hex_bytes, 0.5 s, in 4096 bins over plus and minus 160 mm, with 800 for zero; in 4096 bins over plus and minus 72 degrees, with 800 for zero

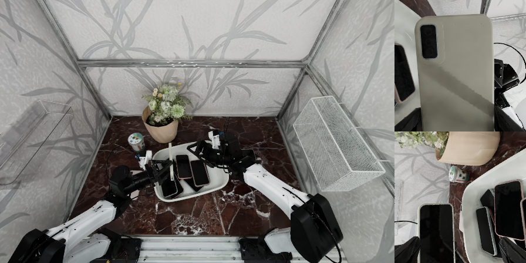R -8 638 392, -80 43 41, 49 87 5, 88. L -115 645 325, 87 7 49, 11 -99 -5, 76. Camera 847, 0 78 62, 100 0 0

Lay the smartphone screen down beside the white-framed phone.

80EA509C844D6495F8000A8748336BB7E92DA145B0
